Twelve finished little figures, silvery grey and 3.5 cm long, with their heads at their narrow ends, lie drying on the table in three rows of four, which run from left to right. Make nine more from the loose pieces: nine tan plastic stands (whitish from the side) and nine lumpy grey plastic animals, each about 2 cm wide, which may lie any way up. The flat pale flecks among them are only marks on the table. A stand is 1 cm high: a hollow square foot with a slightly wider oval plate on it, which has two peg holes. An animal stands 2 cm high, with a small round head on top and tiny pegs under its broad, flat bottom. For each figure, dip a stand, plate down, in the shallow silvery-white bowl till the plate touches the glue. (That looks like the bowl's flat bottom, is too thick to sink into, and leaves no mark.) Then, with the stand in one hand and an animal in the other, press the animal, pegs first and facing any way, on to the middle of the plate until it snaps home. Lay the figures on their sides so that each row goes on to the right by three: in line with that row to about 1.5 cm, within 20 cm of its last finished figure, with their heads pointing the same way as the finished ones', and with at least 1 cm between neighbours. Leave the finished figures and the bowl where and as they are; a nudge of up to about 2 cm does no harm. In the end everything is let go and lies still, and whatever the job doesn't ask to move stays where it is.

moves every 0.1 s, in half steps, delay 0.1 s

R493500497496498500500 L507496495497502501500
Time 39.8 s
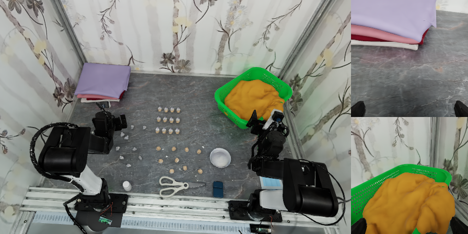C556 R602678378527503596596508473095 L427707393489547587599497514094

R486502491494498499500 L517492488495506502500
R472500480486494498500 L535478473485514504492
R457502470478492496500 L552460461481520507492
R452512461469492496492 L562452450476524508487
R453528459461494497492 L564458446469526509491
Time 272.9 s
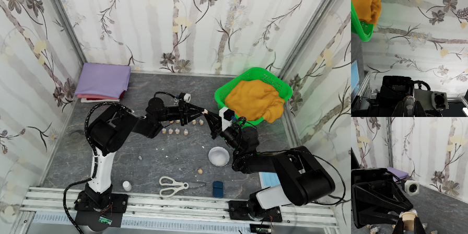C556 R535669372433490574574500567013 L533669374599488502487402514009

R498504499 L501498489503506499500
R498504499 L497500492503506499500
R498504499 L495500496503506499500
R498504499 L495500496503506499500
L496500494503506499500
L497500492503506499500
L498500495503506499500
L498500495503506499500
L496498494503506499500
L498498495503506499500
L500498496
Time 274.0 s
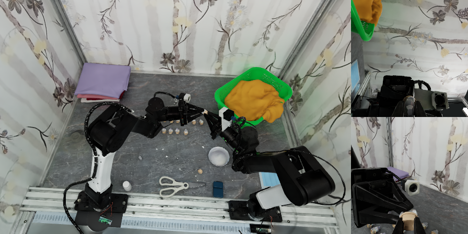C556 R535669372433491574574500567013 L533669374599488501488402514009

L500498496
L501496498
L501496498
hold
R503500504
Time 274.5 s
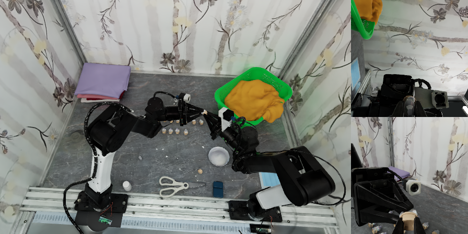C556 R535669372432491573573500568013 L532669373599488499489402514009

R503502504
R503502504
R503502504
R503502504
R503502504
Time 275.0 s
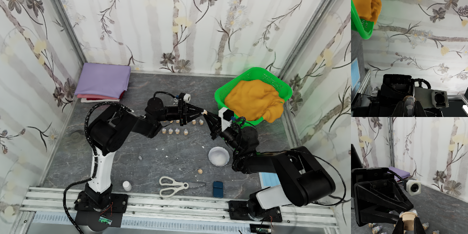C556 R534669372432491573573500568013 L532669373599488499488402514009

L502498501501500498520
L501498503501500498520
L501500503500500500513
R500496500 L502510501
R500496500 L502510501
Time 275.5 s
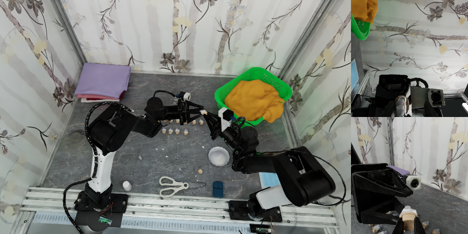C556 R535670372432492573573501568013 L532668374599486499486402512028

R500496500 L502510501
L502510501
L502510501
R500496500 L495510502
R500494500 L488510503
R500494500 L466516506
R500494500 L446520505498498504500
R501498498502502501500 L427534496505494509500
R503500495500504500500 L417544484509490513500
R503502495500506500500 L430532475514492513500
R501516494495514497500 L432518465523490516500
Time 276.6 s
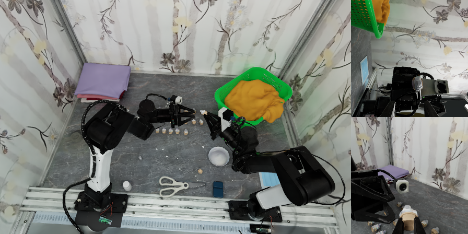C556 R535671372433493574574501567013 L522675373600491500491401513028

R496526494491520496500 L433520463529488518500
R498528495490522493500 L435532464525486521500
R501536503486530491500 L435544469529484527507
R501544507484538492500 L433554468531484533507
R498554508480544490500 L428560465535484539508
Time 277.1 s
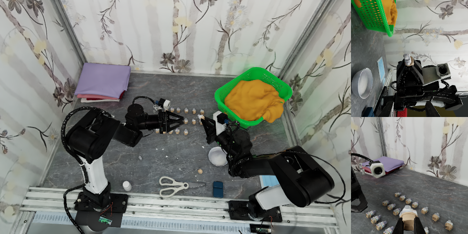C556 R532678371441502581581504559013 L510678367600501506501400495033

R501564512477550489500 L427562467535482542505
R506568516475554488500 L428570465534484545507
R507560521476556490500 L428580465530484548505
R507552523479558492500 L428584465529486550500
R507552521479558492500 L429584463528486552500
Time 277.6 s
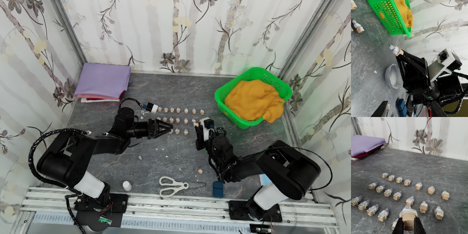C556 R528692370460521589592504540013 L499682361598516515520406472043

R507556519479556492500 L432582462526488552500
R510558516479554492500 L432580462525490554500
R513564520485544495500 L431582464524492556500
R517564519489534495500 L432584462520492554500
R517548515495522497500 L445576467512494544500
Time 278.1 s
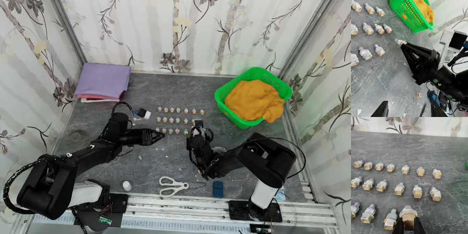C556 R526704373488535593599501512013 L489689356590535527544423454043

R511530514500514500500 L447574468509496542500
R503512517505510504500 L448568470507496541500
R498508519506506505500 L448562470508496539500
R495498515508504506500 L456554472505496531500
R496488513508504506500 L459554474502496528500
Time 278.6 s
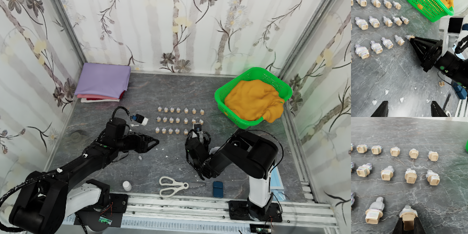C556 R528716374497541591600497505013 L482695353580549534559442444043

R497486512508504506500 L462554473500498527500
R498488513506504505500 L464550474499498526500
R498488513506504505500 L466546475499498524500
R499490511505504504500 L466546475499498524500
R499490511505504504500 L466546475499498524500
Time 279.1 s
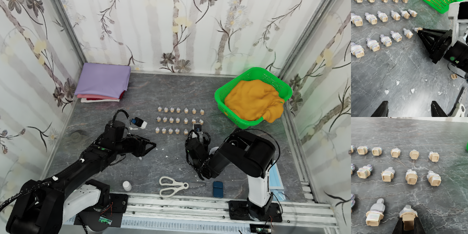C556 R528716374497539592600498504013 L478698351575555537565452441043

R499492511505504504500 L470544474498498521500
R499492511505504504500 L476542477494498517500
R500490509505504503500 L479538479494498513500
R500490509 L481536480493496510500
R500490509 L482534482491496509500
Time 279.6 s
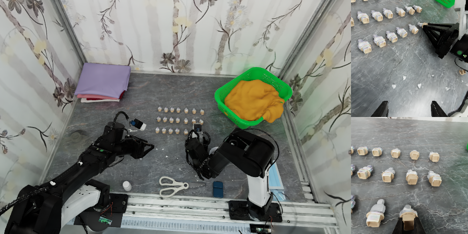C556 R527716375497539592600499504013 L476699350571559539567458439043

R500490509 L482532482491496509500
R501492507 L487526485492498507500
R500494504 L492518489496500505500
R501496503 L496508494
L498502499
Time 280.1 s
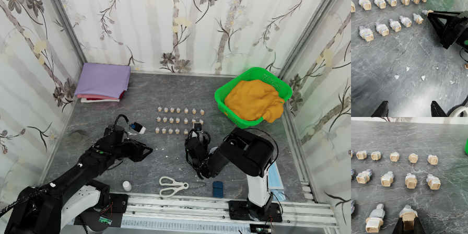C556 R527715376498537593600500502013 L474703347569563537569458441043

hold
hold
hold
R500500500500498500514 L486508493507502512500
R500500500500498500514 L471518486516504528500
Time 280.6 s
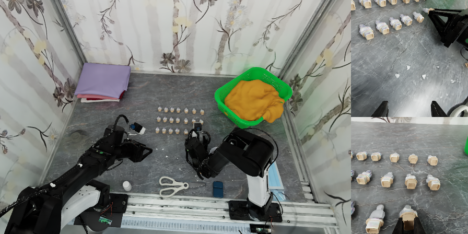C556 R527715376498537593600500502015 L474704347568563537570459441043

R498500499500498500509 L458528477518506540500
L452536475519508549500
R497492492 L451542472515508552500
R496482489 L450544471512508553500
R496462476492500503500 L456538476508506544500
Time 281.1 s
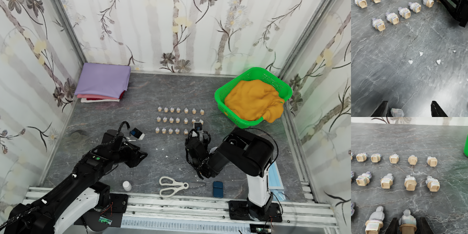C556 R528714376498537593600500502026 L467706344555571544573484434043

R501444465487504505500 L464530483506504534500
R505444449477510511500 L474522490502502523500
R509462440467514513500 L484516492500502513500
R516494426457520510506 L491510496498500508500
R525514412451524510506 L497508496
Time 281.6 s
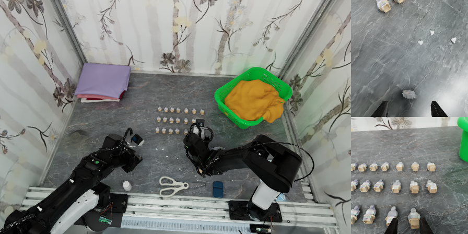C556 R526702371497543590600509499027 L462710342544578545573499432043

R531526399446526510509 L499506497
R536526393445530509506 L499504497
R537524391444532511505 L499504497
R537520391444534511500
R540518390445536509500
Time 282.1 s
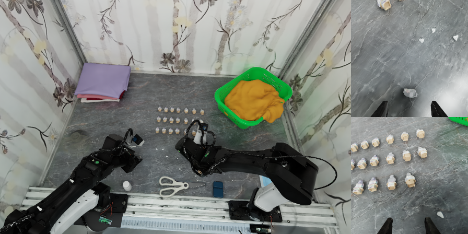C556 R526703358502563577597516484037 L462710342543578545573500432043

R542514389446538507500
R540512390446538505500
R542510396449538504500
R540508417460530501500
R540514426461530499500
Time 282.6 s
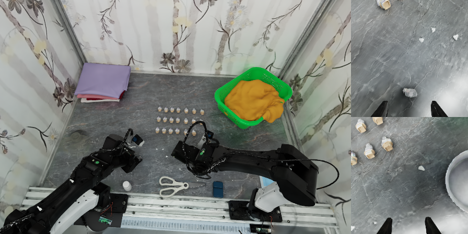C556 R527704341508584554589518458038 L462711341543578545573500431043

R538516432461528497500
R531514440464526496500
R530518448465524494500
R531524455469522491500
R530524457471520491500
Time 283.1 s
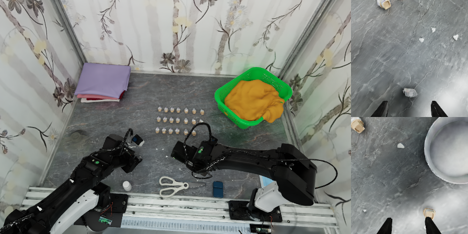C556 R528706334510592538581514444038 L462711341543578545573500432043

R530520461473518491500
R527516467476516490500
R528514469476514490500
R529514467477514489500
R530510470481510489500
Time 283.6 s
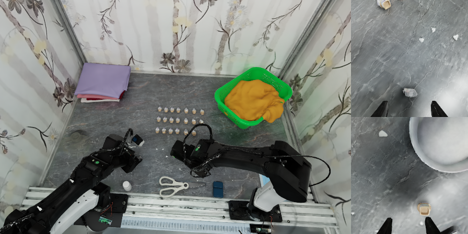C556 R529710331512596527576509436038 L462711341543578545573500432043

R529504472484508488500
R528502474486506489500
R529500476488504488500
R531500477488504488500
R531500477489504486500
